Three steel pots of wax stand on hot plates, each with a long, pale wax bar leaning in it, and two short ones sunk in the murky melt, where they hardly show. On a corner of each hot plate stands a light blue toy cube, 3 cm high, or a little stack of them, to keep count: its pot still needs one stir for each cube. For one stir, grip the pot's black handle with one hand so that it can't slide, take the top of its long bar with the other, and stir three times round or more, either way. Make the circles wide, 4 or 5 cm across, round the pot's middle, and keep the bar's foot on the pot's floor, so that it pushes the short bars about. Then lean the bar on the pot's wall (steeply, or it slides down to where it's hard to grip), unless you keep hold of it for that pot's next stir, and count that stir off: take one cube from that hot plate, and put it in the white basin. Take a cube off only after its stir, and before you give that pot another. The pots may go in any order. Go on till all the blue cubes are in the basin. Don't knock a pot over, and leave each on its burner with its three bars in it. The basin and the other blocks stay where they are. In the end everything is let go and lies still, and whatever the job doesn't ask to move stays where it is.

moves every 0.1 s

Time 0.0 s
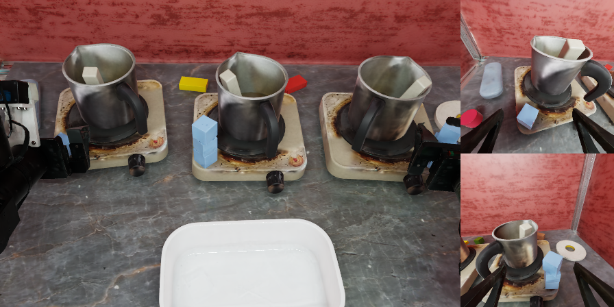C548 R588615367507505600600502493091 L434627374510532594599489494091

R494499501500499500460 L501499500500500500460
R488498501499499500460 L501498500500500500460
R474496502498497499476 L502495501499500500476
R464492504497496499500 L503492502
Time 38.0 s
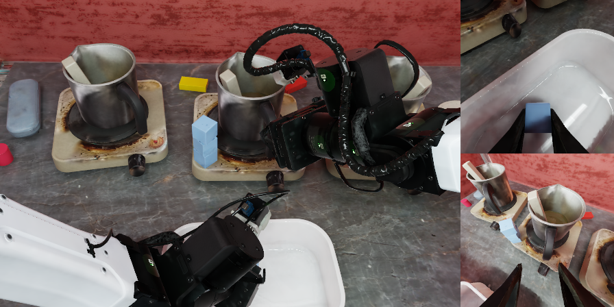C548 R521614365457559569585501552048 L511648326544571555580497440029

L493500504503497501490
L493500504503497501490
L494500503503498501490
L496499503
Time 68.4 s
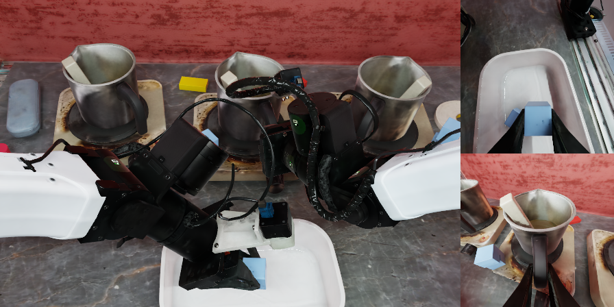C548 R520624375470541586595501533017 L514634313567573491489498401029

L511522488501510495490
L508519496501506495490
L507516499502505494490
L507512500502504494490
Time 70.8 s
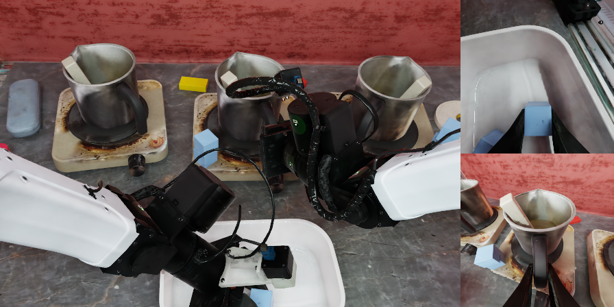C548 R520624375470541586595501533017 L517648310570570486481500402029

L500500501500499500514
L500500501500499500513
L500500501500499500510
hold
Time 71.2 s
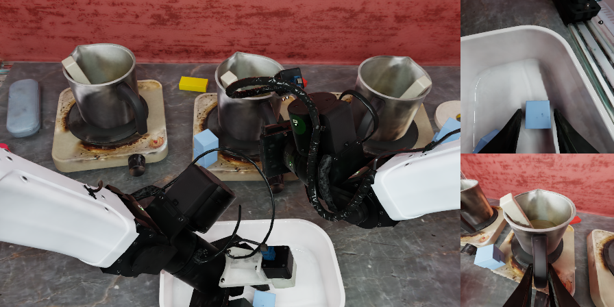C548 R520624375470541586595501533017 L517648310570570486481500402041

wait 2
L500494501
L499488501
L499473501
L500457501
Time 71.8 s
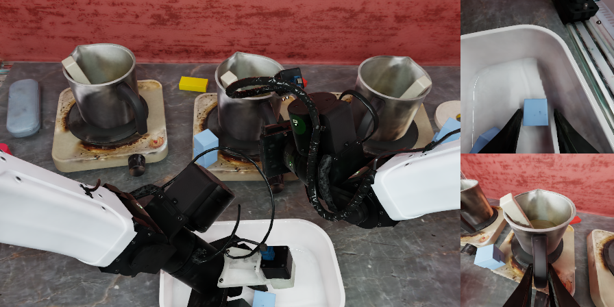C548 R520624375470541586595501533017 L516646310569571486481499402041

L502445503
L501444502
L495456505499498501500
L489466508498496502500
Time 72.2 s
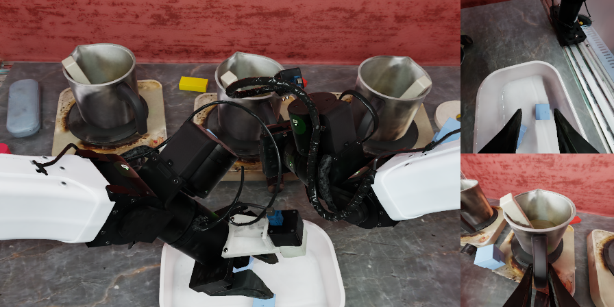C548 R520624375470541586595501533017 L518630313572568489482503402041

L485472519498492501500
L484472527498491498500
L487471530499491496500
L489470533500490495500
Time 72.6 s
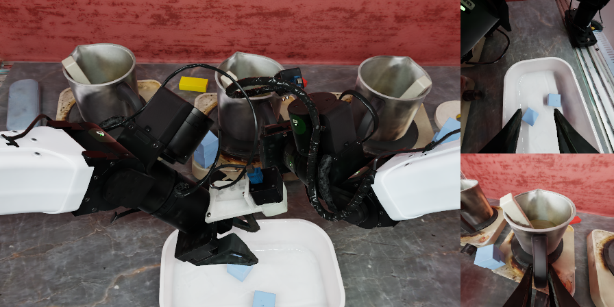C548 R520624375470541586595501533017 L512625322573568496494501400041

L490470533501490493500
L490470536502488492500
L493474526502491493500
L496472529503490492500
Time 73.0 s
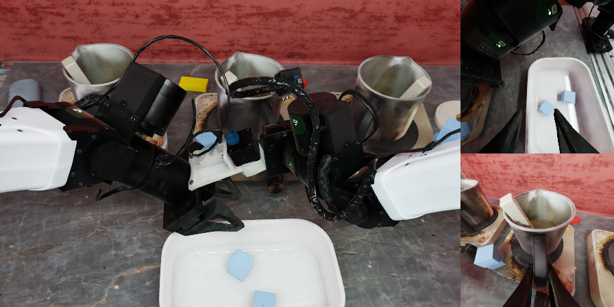C548 R520624375470541586595501533017 L508622332575566505507500400041

L497468534504489491500
L496466541504487490500
L495466546505485490500
L496469546504485490500
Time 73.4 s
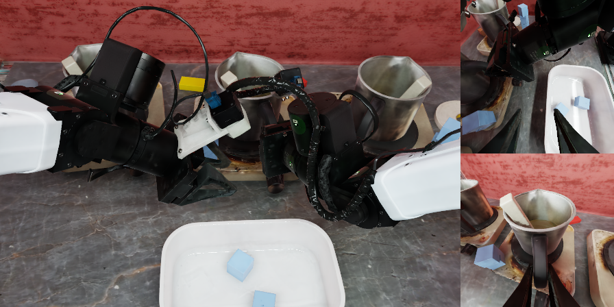C548 R520624375470541586595501533017 L504616344578561518521502402041

L497473545503485491500
L497476547503484491500
L497476549503484492500
L495475552504483492500
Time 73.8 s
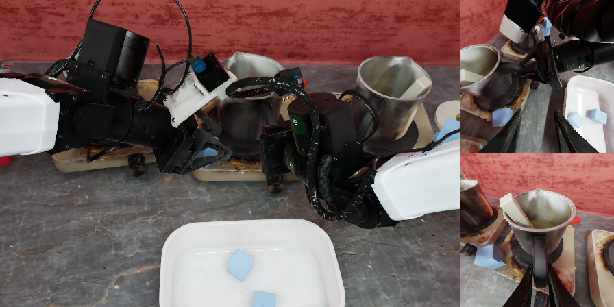C548 R520624375470541586595501533017 L502612356578555529535499407041

L497478540505487494500
L497479540505487495500
L498479543504487495500
L497478550504485495500
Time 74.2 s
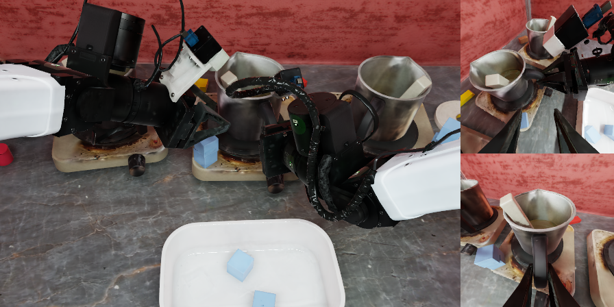C548 R520624375470541586595501533017 L501609367576551539546498411041

L496480543504487495500
L499483536504489496500
L501485531504492497500
L502485531504492497500
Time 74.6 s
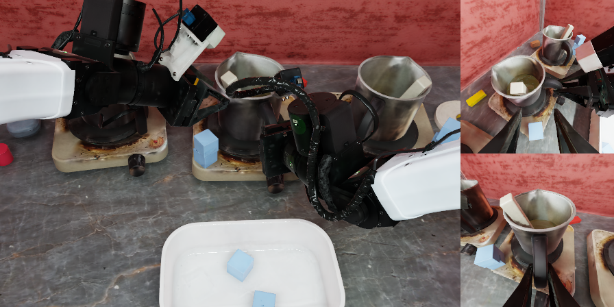C548 R520624375470541586595501533017 L500608377574549545554497416041

L501485528505493498500
L500486525504493498500
L500486520504495498500
L501488518504495498500
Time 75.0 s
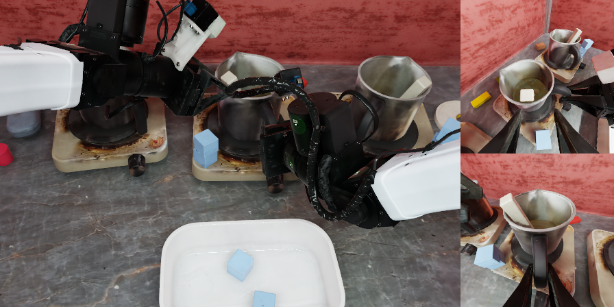C548 R520624375470541586595501533017 L500607381573548548557496418041

L502490517504496499500
L504491517504496499500
L506490517505496499500
L506490515505496498500
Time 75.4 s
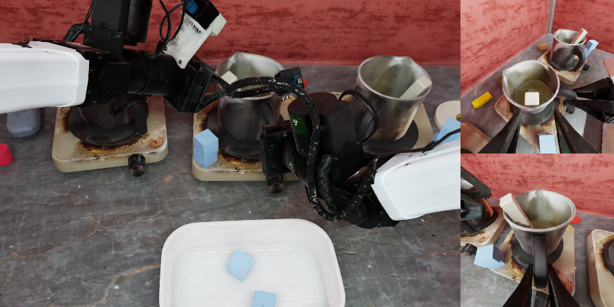C548 R520624375470541586595501533017 L501608384572548550558496419041

L504489512505497499500
L503487511505497499500
L503486509504498499500
L503486508504498499500
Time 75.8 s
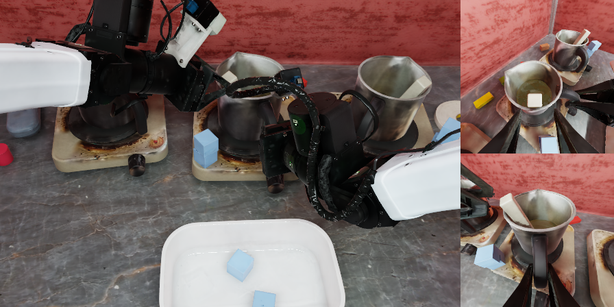C548 R520624375470541586595501533017 L501608385572548551560497420041

L503487508504498499500
L503489507504498499500
L503491506503499499500
L502494504
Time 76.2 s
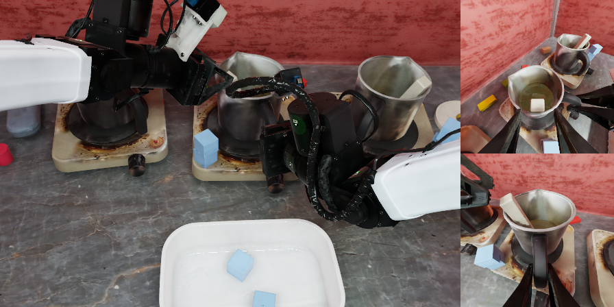C548 R520624375470541586595501533017 L501606387571546553560498420041

L501497502
hold
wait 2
L505505503500500500507
L509508506500500500507
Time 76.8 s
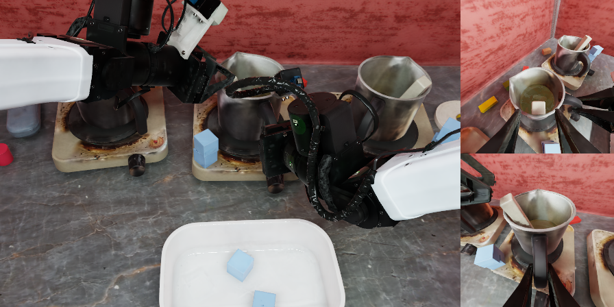C548 R520624375470541586595501533017 L502606388571545554561499420046

L510508506
L508508505
L505505505
L505504506
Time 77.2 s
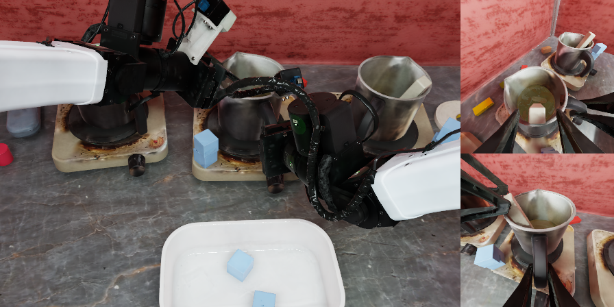C548 R520624375470541586595501533017 L504609389571546553560498420047

L504502504
L503503502
L502504502500500499500
L501506502
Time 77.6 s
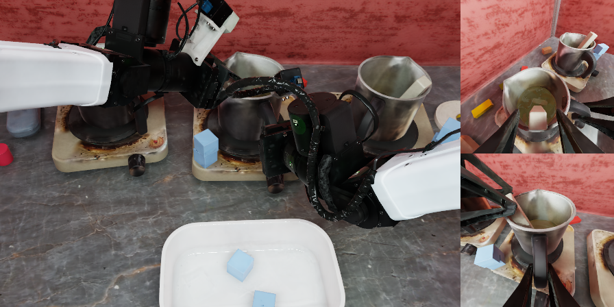C548 R520624375470541586595501533017 L505610390571545554561498420047

L501510501
L500508500
L500505499
L500505498
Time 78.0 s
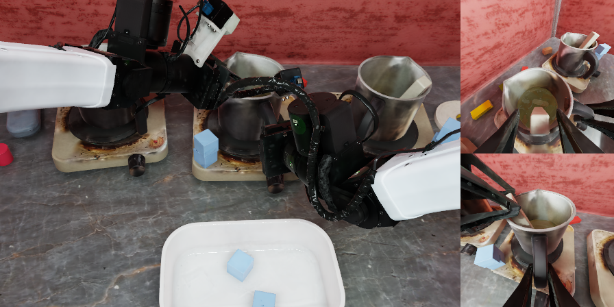C548 R520624375470541586595501533017 L506611391572545554561499421047

L499505497
L499506497
L499506497
L499506497
L499506497
L499506497
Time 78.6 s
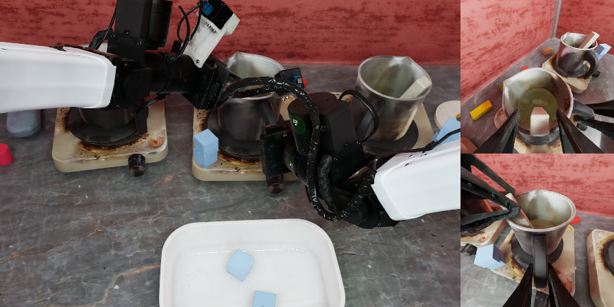C548 R520624375470541586595501533017 L506611391572544554561499421047

L499505498
L500503498
hold
hold
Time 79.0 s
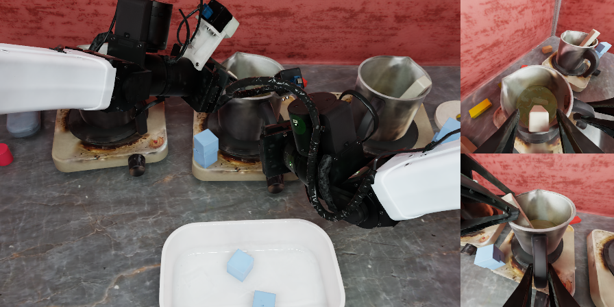C548 R520624375470541586595501533017 L506612391571545553561498421047

hold
hold
L500500500500500500460
L500500500499500500460
L500499500500500500472
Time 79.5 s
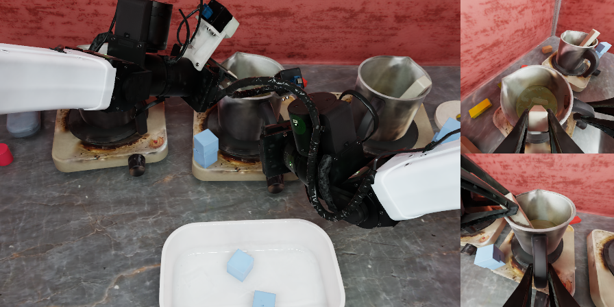C548 R520624375470541586595501533017 L506612390571545553561498421023

L500500500500500500478
L500500500499500500478
L500500500500500500478
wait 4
L501499502498501503490
L502499504497501506490
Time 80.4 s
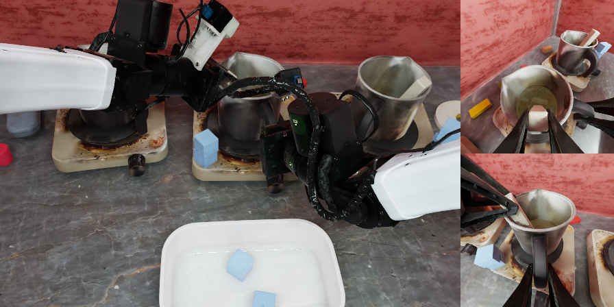C548 R520624375470541586595501533017 L506612391571546553561498421023

L504498510494504512490
L505498514493505516490
L507499520493508519490
L507501521492509520490
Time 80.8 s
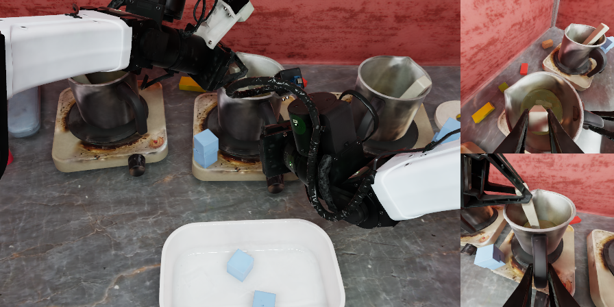C548 R520624375470541586595501533017 L509610398568557546557499418023

L510504517494510517490
L512508511495511514490
L514510496496512510490
L518507489498512507490
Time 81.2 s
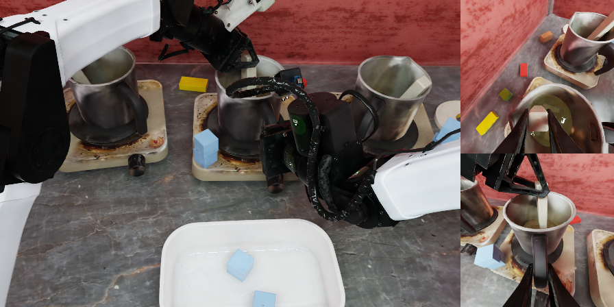C548 R520624375470541586595501533017 L514612404565566538549502413023

L517502480500511504490
L517501474500511502490
L510501469500509501490
L503501463499508501490
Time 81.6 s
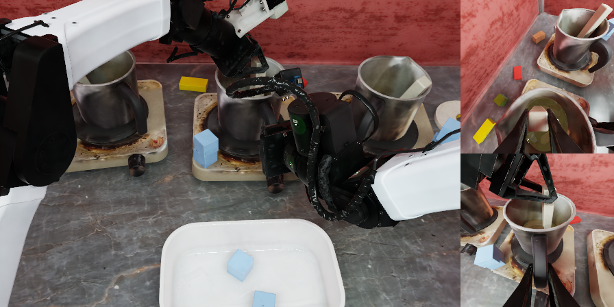C548 R520624375470541586595501533017 L518612401567566535542506410023

L493501462497506501490
L486501464496505501490
L478501476496503501490
L472500486496502501490
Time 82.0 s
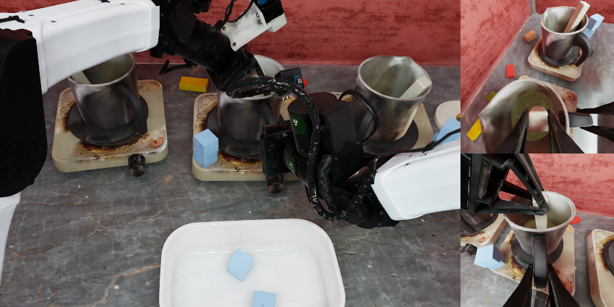C548 R520624375470541586595501533017 L517612392569565532538506408023

L472500499496502501490
L471500509497501502490
L479499517498500503490
L489499523499500503490
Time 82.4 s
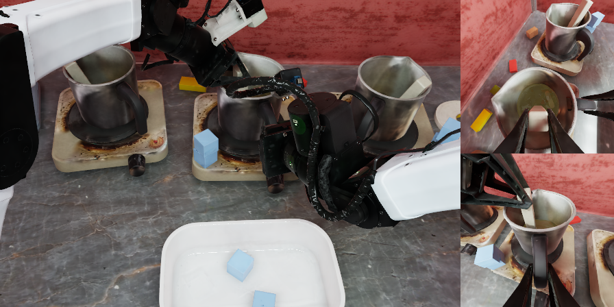C548 R520624375470541586595501533017 L510612396569566531538503408023

L505499522
L513498517
L519499507
L522499500
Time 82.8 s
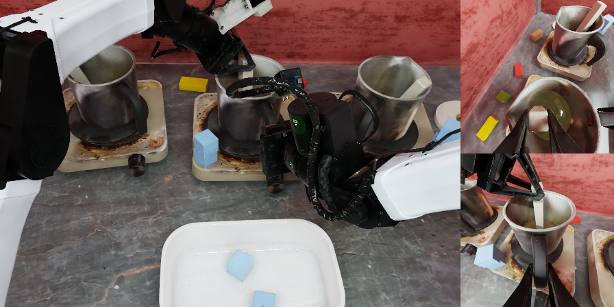C548 R520624375470541586595501533017 L513612403569566531538503408023

L522500487
L520500481
L509501476
L500501470
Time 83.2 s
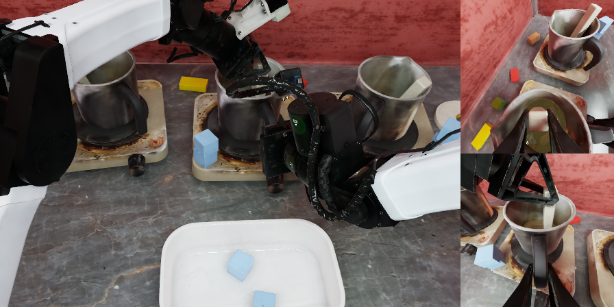C548 R520624375470541586595501533017 L519612399569565532537507407023

L490501468496499501490
L483501470495499502490
L475501481495497502490
L470501490495496502490
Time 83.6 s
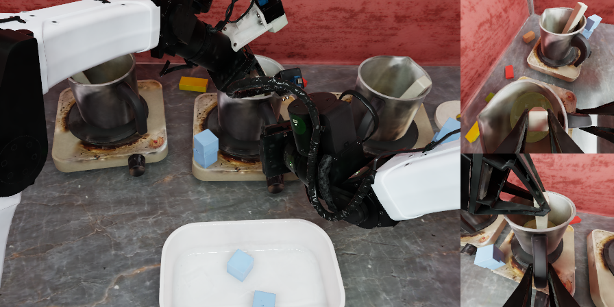C548 R520624375470541586595501533017 L517612392569565532537506407023

L471500501495494502490
L470499512495492503490
L478499520495491503490
L486499526496490504490
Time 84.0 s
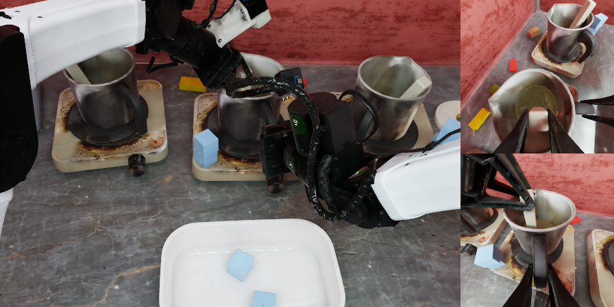C548 R520624375470541586595501533017 L511612395567566533543502410023

L501498528497490503490
L511498524498490503490
L517499514498489502490
L522499504498489502490
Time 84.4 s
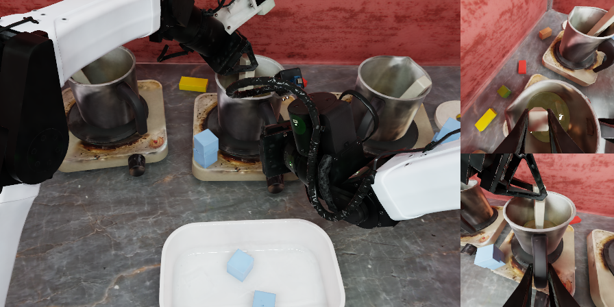C548 R520624375470541586595501533017 L514612403563568538551501414023

L521500492498490502490
L519500487498490502490
L508501482498491501490
L498501476498491501490
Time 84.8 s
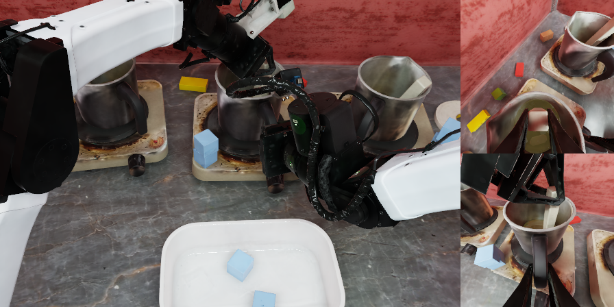C548 R520624375470541586595501533017 L520612400560568543557502418023

L487501472497493502490
L480501472496495502490
L473501482496497503490
L468500491497497503490
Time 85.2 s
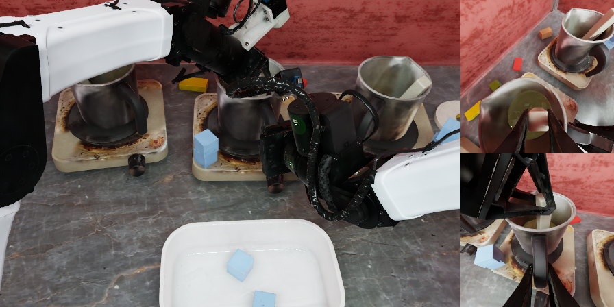C548 R520624375470541586595501533017 L518612393559568545560501420023

L470500502497498502490
L469499510497498503490
L477499519498499504490
L484498525499499504490
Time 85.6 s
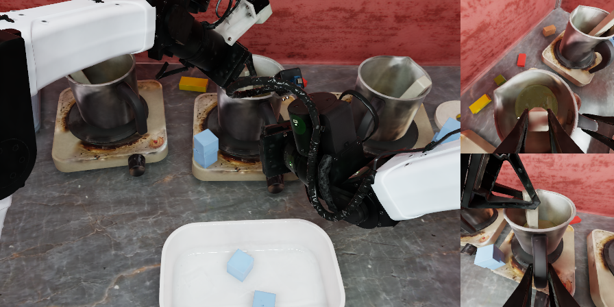C548 R520624375470541586595501533017 L512612395558569543561498421023

L500499526500500503490
L511499521
L518499510
L521499502
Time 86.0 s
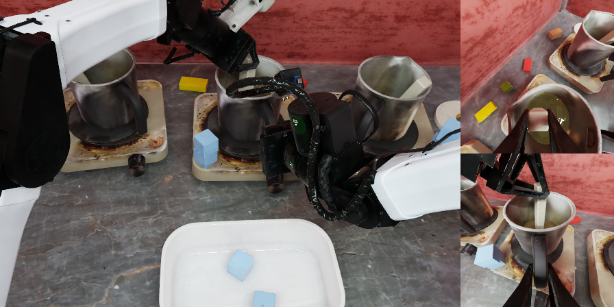C548 R520624375470541586595501533017 L514612404558569544561499421023

L521500489
L519500481
L509501476
L499502472
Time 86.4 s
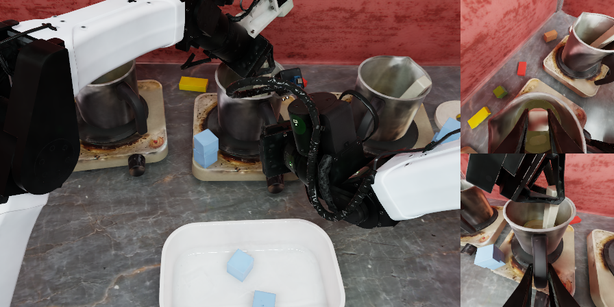C548 R520624375470541586595501533017 L520612401558568545561501421023

L488501470498499502490
L481501470497499502490
L475501482497499502490
L472500493497499502490
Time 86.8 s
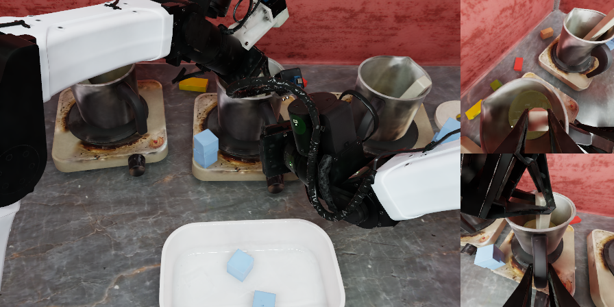C548 R520624375470541586595501533017 L518612394558568545561501421023

L474500499500500497490
L472499500504499493490
L472499497507499491490
L475500497508498492490
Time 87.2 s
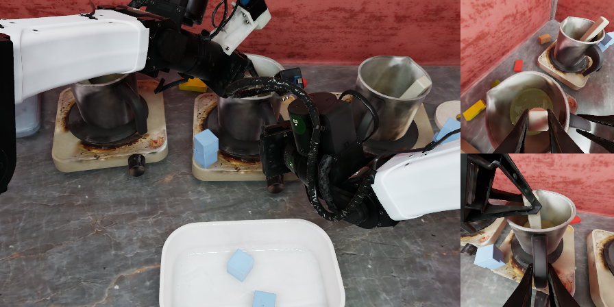C548 R520624375470541586595501533017 L513612392566559546559498419023

L480500498508497493490
L481500499507497494490
L483500501505496496490
L484501501504496496490
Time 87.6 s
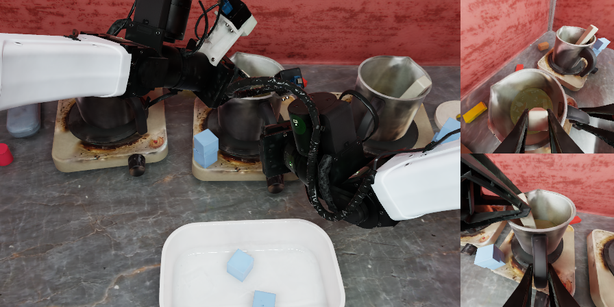C548 R520624375470541586595501533017 L510612390571550550558499419023

L483501501505496496490
L484501501505496495490
L486501502504496497490
L488501504502496500490
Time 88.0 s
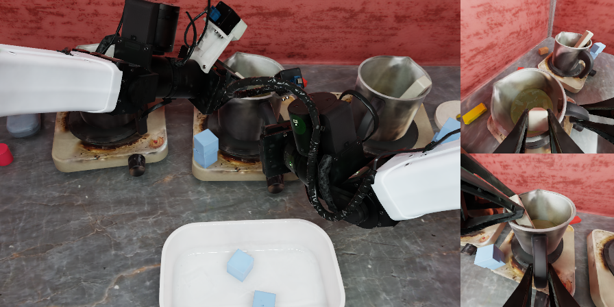C548 R520624375470541586595501533017 L509612389574544552558498419023

L489501504501496501490
L490501504500496502490
L490501504500496502490
L490501503500497502490
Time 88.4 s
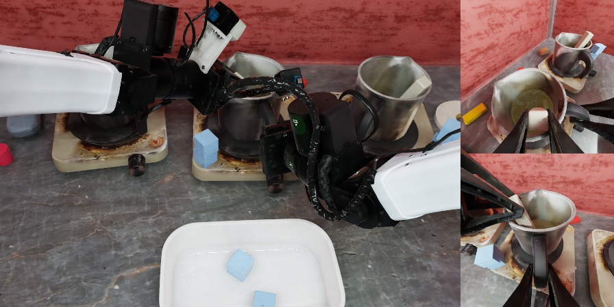C548 R520624375470541586595501533017 L508612389574543552558498419023

L491501503500497502490
L491501503500497502490
L494501502
L497501500
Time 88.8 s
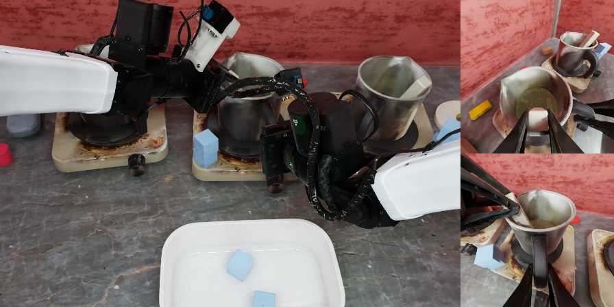C548 R520624375470541586595501533017 L506612391571544555561499421023

hold
L500501498
L501501498
L501501498
